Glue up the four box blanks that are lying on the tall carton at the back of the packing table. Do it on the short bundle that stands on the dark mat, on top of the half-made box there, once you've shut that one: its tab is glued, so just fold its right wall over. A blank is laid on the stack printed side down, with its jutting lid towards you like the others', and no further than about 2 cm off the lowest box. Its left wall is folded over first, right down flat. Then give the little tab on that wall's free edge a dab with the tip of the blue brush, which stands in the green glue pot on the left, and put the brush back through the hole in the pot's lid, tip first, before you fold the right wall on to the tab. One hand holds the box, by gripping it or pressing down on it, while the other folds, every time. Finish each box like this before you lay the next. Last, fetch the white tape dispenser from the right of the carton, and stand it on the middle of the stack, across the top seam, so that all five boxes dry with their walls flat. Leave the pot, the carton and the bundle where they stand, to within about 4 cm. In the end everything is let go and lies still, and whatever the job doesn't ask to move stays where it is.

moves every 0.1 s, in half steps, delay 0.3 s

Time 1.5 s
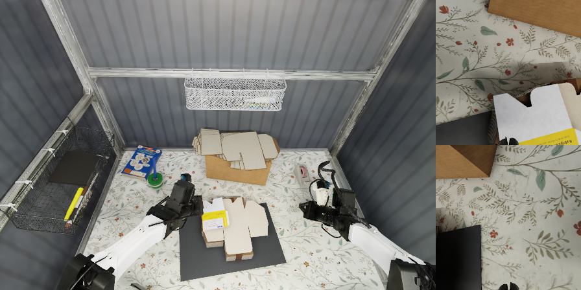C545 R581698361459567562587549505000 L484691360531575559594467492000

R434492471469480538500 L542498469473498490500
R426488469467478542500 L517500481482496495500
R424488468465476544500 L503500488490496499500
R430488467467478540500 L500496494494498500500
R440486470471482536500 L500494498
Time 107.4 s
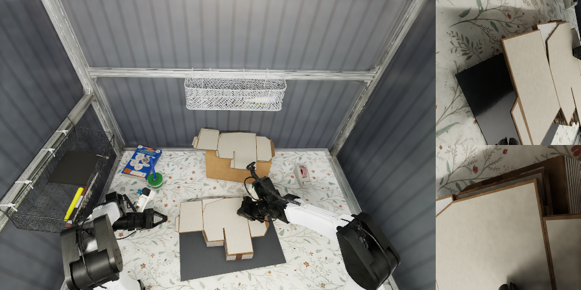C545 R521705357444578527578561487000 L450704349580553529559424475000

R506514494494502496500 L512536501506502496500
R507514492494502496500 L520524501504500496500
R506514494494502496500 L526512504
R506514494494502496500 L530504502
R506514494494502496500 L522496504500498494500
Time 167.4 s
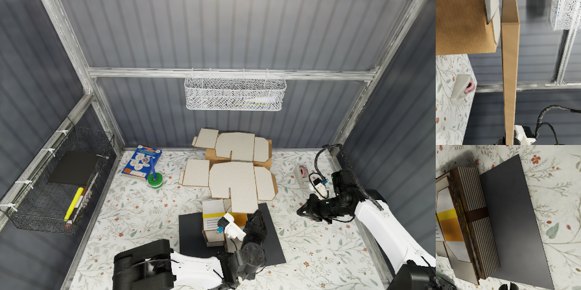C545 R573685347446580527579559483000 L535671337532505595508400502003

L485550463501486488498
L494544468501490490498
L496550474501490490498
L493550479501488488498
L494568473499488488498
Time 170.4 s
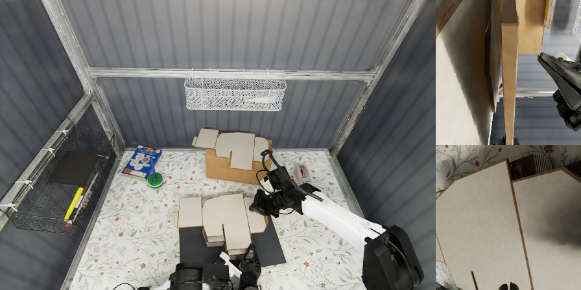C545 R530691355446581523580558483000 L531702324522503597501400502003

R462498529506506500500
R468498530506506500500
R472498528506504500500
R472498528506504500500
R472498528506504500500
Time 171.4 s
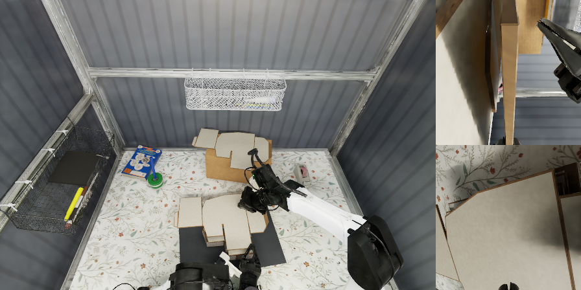C545 R520692358446581524579558482000 L531702324522503597502400503003

R491498519506502500500
R491500519506504500500
R491498517
R493498512
R493496508
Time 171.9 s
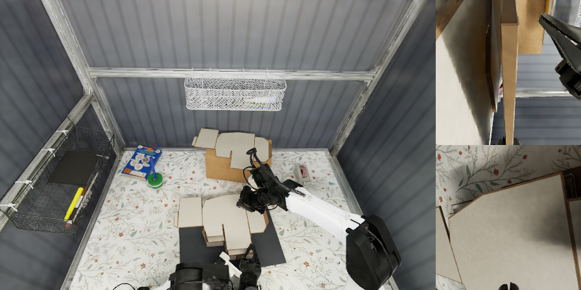C545 R519692359446581525579558482000 L531702324522503597502400503003

R498498504
hold
hold
hold
hold
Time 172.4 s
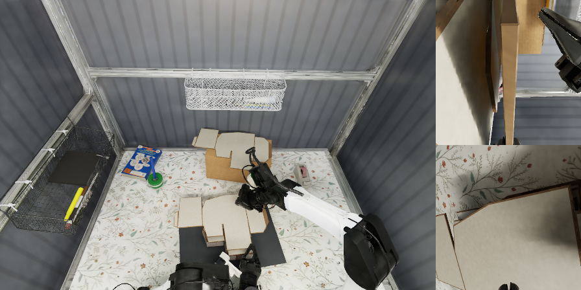C545 R518691361446580527579559482000 L531702324522503597502400503003

R507528492498496500500
R513556487498494500500
R519568481498494498500 L500500500500500500514
R522570476498494498500 L500500500500500500510
R517552481 L500500500500500500507
R515544485
R513526491
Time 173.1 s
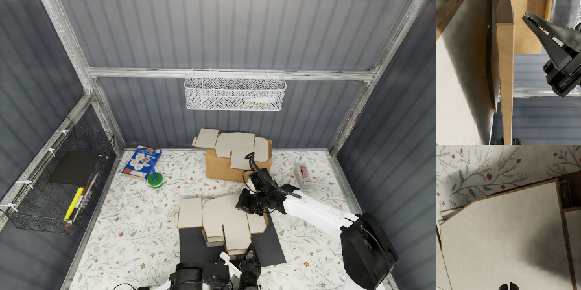C545 R520700358447581526580557482000 L531702324522503597502400503013

R515520489 L496502500
R521520485496498496500 L493502485
R521520484494498496500 L490502471
R523520484492498495500 L487500459
R521520484494498496500 L481492457498498502500
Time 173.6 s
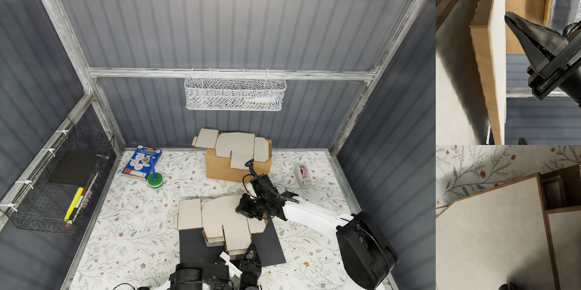C545 R519702359444578528578561486000 L532701324522503597501400503013

R519516485494500494500 L476458474493504508500
R517516485494500494500 L471428492489512515500
R515514487494500494500 L476424504489512513500
R515514489494502494500 L467438514486520521488
R511514489492502493500 L452466523486526533488
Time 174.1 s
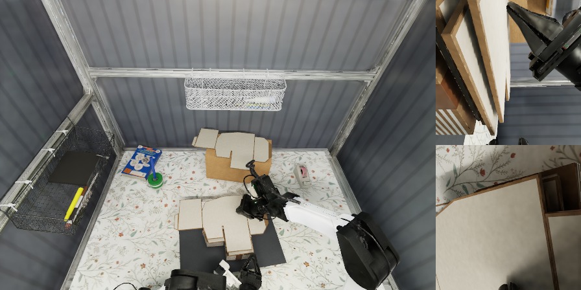C545 R520703358443577527577562487000 L530698316528506596507400505013

R509514491494502496500 L454486521488522531500
R507514492494502496500 L450488524488522525500
R507514492494502496500 L444504528488526529500
R507514492494502496500 L427508537488526531500
R507514492494502496500 L427496537488528527500
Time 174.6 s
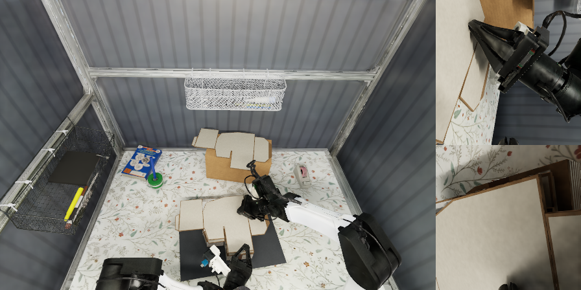C545 R521703357443578527578561487000 L523685319539516591515402511000

R507512492494502496500 L432494531488532527500
R507514492494502496500 L434504527488532529500
R506512494494502496500 L432510523486534531500
R506512494494502496500 L432514519486538533500
R506514494494502496500 L433518515486538533500
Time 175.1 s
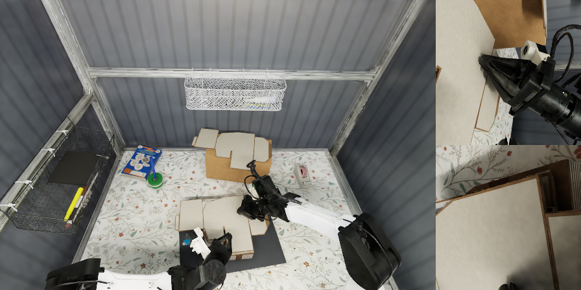C545 R521703357443578527578561487000 L507683329546529584529406517000

R506512494494502496500 L433520507490542531500
R506512494494502496500 L438518501492548527500
R506512494494502496500 L444508498496548522500
R506512494494502496500 L448500494503554516500
R506512494494502496500 L451488490509558511500
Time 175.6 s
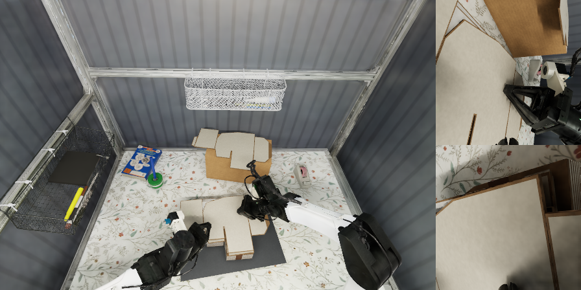C545 R521703357443578527578561487000 L489684337550544574546413521000

R506512494494502496500 L456478493514558507500
R506512494494502496500 L461470491518562505500
R506512494494502496500 L460472493522564504500
R506514494494502496500 L460474493524560504500
R506512494494502496500 L460482499526560504500
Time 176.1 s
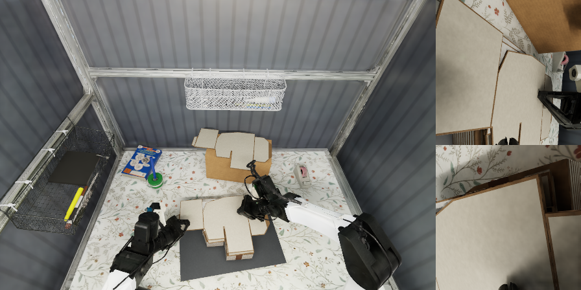C545 R521703357443578527578561487000 L472688340559552562556419515000

R506512494494502496500 L460486505530562504500
R506512494494502496500 L461488509530554504500
R506514494494502496500 L461502515532552504500
R506514494494502496500 L463510515532550506500
R506512494494502496500 L462510523530546506500
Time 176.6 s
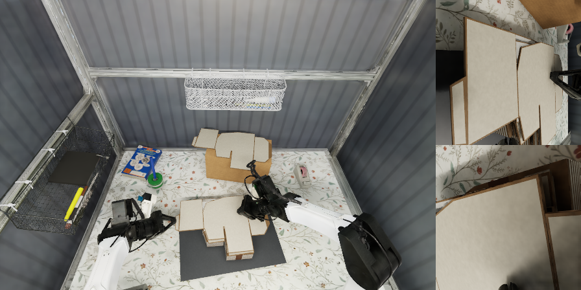C545 R521703357443578527578561487000 L458691344572554544560420500000

R506512494494502496500 L468528520528536504500
R506512494494502496500 L481542513524530502500
R506514494494502496500 L487540507520520499500
R506514494494502496500 L497540510518512499500
R506514494494502496500 L501534514518506501500
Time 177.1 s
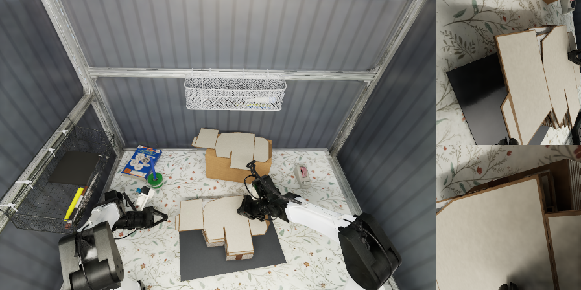C545 R521703357443578527578561487000 L451700348579553530560423478000

R506512494494502496500 L505536514516502501500
R506512494494502496500 L507534511512500499500
R506512494494502496500 L515520511510500497500
R506512494494502496500 L521508514508500497500
R506514494494502496500 L523500512506500496500
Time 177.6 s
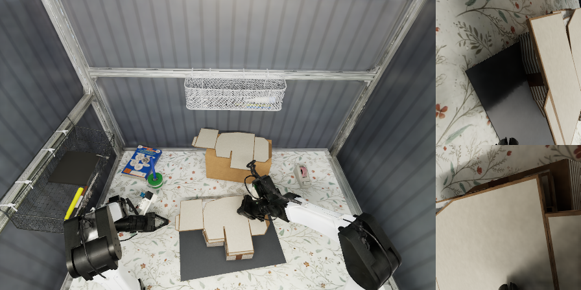C545 R521703357443578527578561487000 L451710349580553528559424472000

R506514494494502496500 L517496509504498494500
R506512494494502496500 L513492509504496494500
R506512494494502496500 L515490509504496494500
R506514494494502496500 L520488507504498494500
R506514494494502496500 L522486508506498494500
